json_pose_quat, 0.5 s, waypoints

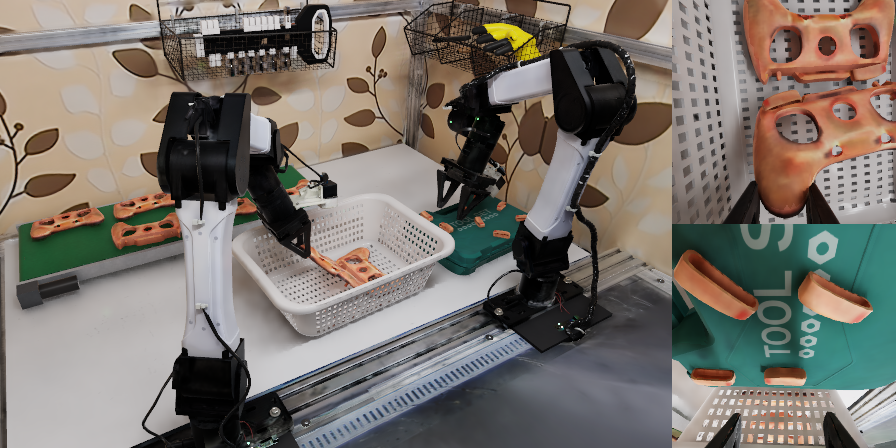R 218 -276 104, -1 40 -92, -100 -4 0, 52. L 270 41 81, -14 -37 -92, -99 3 14, 28. Camera -474 383 634, 74 -42 -52, -49 -87 -1
{"right": {"position": [0.218, -0.276, 0.104], "rotation": [0.141, -0.705, 0.679, 0.145], "gripper": 0.052}, "left": {"position": [0.270, 0.041, 0.081], "rotation": [0.184, 0.691, -0.694, 0.082], "gripper": 0.028}}

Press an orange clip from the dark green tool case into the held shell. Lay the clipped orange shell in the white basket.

{"right": {"rotation": [0.141, -0.706, 0.679, 0.145]}, "left": {"position": [0.263, 0.049, 0.073], "rotation": [0.174, 0.699, -0.692, 0.055], "gripper": 0.000}}
